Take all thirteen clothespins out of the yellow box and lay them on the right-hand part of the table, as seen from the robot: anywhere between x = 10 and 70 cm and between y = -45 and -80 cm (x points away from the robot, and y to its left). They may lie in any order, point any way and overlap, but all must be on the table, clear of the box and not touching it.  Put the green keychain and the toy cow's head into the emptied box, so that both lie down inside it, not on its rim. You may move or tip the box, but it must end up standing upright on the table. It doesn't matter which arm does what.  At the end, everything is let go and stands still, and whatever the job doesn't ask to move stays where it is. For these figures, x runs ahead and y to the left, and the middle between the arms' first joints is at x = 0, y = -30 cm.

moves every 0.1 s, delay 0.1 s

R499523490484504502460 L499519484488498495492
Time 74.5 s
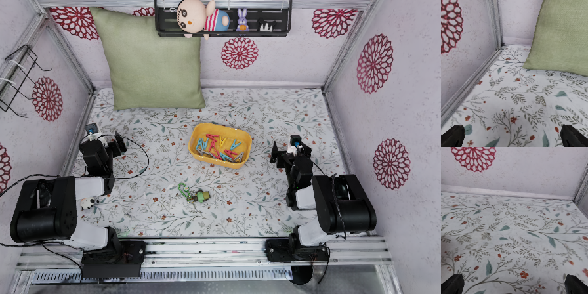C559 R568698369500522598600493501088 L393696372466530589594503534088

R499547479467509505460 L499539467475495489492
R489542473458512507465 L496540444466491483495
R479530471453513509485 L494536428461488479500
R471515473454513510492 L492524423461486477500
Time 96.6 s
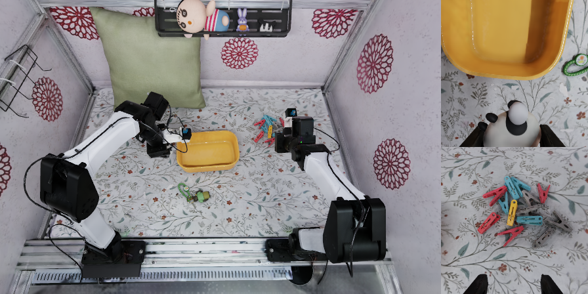C559 R562693370494573568600501508046 L458694357516598512515509402048

L552512527506506497490
L538510522505504498490
L520504515504501498490
L511498512504499498490
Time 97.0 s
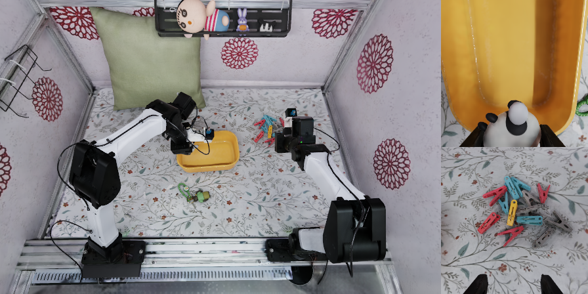C559 R562693370494573568600501508046 L474699362518598512505511401048

L506496511504498498490
L505496510504498498490
L505497509504498498490
L505497509504499498490
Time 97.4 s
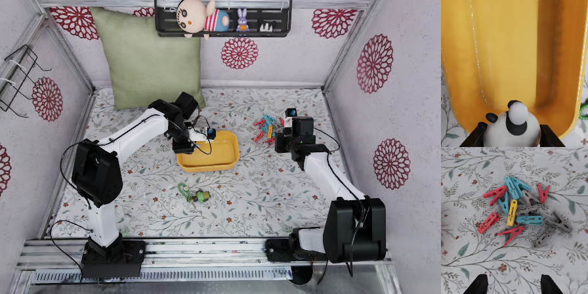C559 R562693370494573568600501508046 L475699363518598513506512401048

L505497508503499498490
L503498506
L502499504
hold
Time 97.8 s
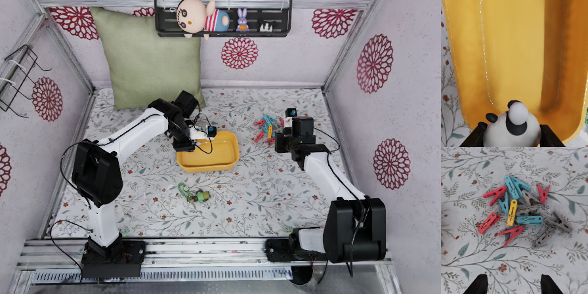C559 R562693370494573568600501508046 L476698365519597516507515401048

hold
hold
hold
hold
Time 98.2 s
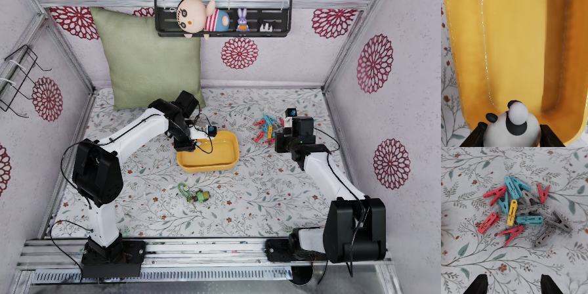C559 R562693370494573568600501508046 L476698365519597516507515401048

hold
L498508495493499504490
L496516490486499509490
L501531495484498510490
L503543499484498510490
L503550501490499507490
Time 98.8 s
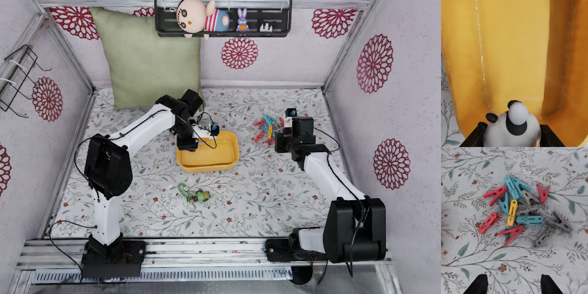C559 R562693370494573568600501508046 L478704367515599508508507401047

L503550501497500503490
L498539493498501502490
L495532489497501503490
L496520492497500502490
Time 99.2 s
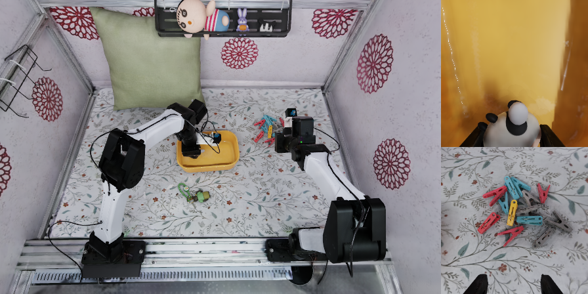C559 R562693370494573568600501508046 L478718367510599501509500400047

L497513493498500502490
L497509493
L497507492498501502490
L496506492497501502490
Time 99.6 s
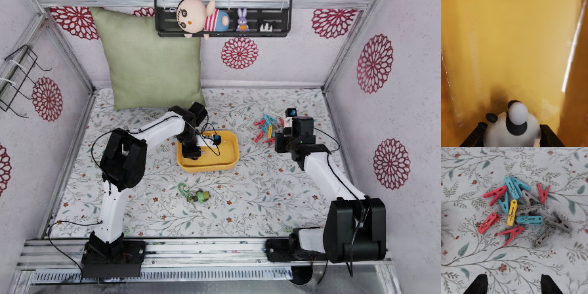C559 R562693370494573568600501508046 L478721367510599502509501400047

L496506491497501502490
L496505492497501502490
L497504493498501502490
L498502495
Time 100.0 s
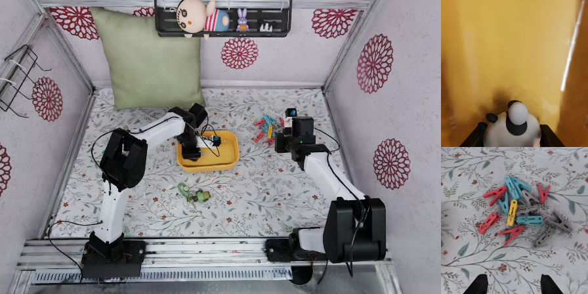C559 R562693370494573568600501508046 L477722367510600501509500400047

L498502495
L498502495
L498502495
L498502495
L498502496
L498502496
L498502496
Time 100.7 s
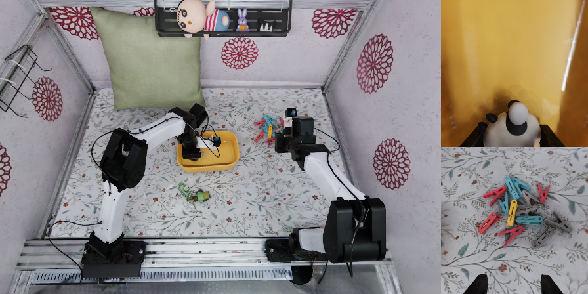C559 R562693370494573568600501508046 L477722367509600501508501400047

L498502496
L498502496
L495494491496500502518
L492487486493500503518
L495464490496500501516
L502440504504499496500
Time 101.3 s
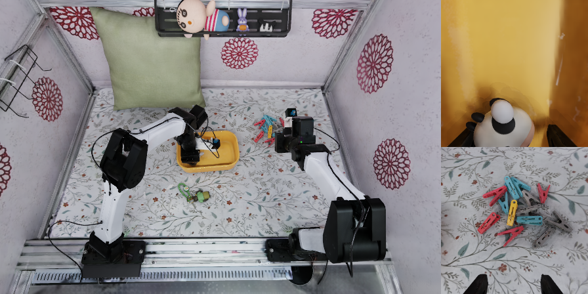C559 R562693370494573568600501508046 L475722362505600495508494400063

L511414513516497488500
L515396514525495481500
L515407485521492483500
L514431458513490487500
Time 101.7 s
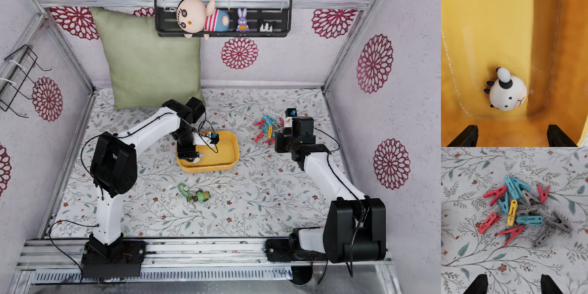C559 R562693370494573568600501508046 L475705360509600502509501400064

L517469442504490491500
L519495440500490492500
L517512449500490493500
L518518458502491491500
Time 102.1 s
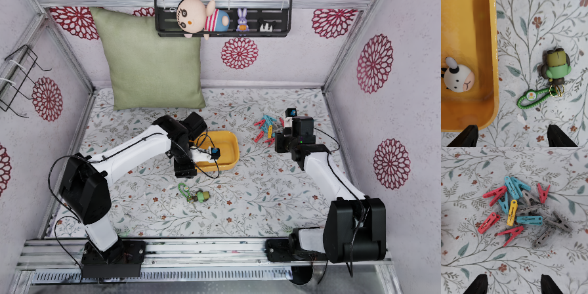C559 R562693370494573568600501508046 L477699336510600501512499401064

L516513475503494491500
L515507486504496491500
L517495503506496490500
L518487512507496489500
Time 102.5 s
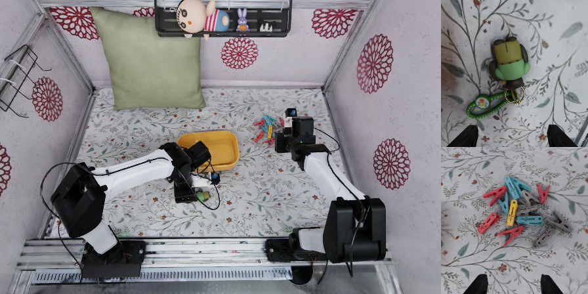C559 R562693370494573568600501508046 L476709321505600495513494401064

L519481517508496488500
L518481516507497488500
L517481515507497489500
L517482514507498490500
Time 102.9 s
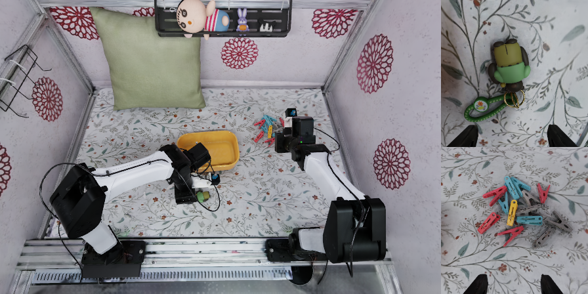C559 R562693370494573568600501508046 L476710320507600496515495401064

L515484512506498491500
L511488510504499494500
L508492508502499496500
L505495505
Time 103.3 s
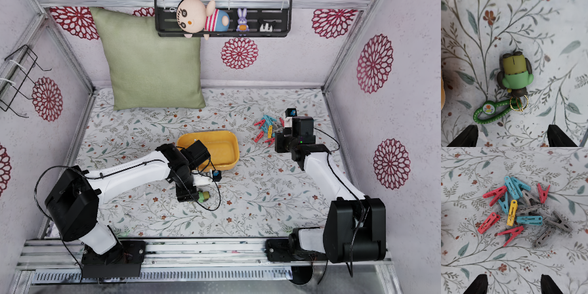C559 R562693370494573568600501508046 L479707322513599501516498401064

L501498503
L499500501
hold
hold
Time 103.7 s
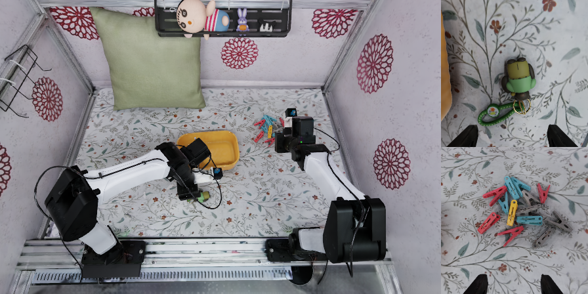C559 R562693370494573568600501508046 L480706324515599502516499401064

hold
L499502499
L499502499
L511511501502500498514
L523520504504500496514
L526537502503501497508
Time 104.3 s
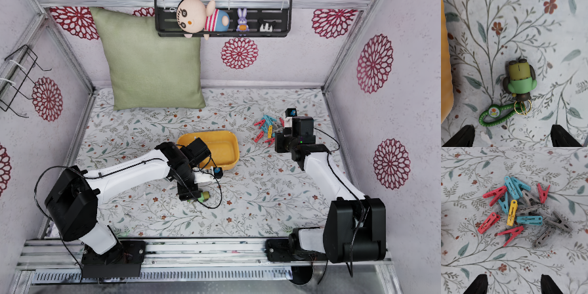C559 R562693370494573568600501508046 L482705324517599503517500401073

L523554498501502499500
L508556493498502503500
L498548491497501505500
L497529494499501503500
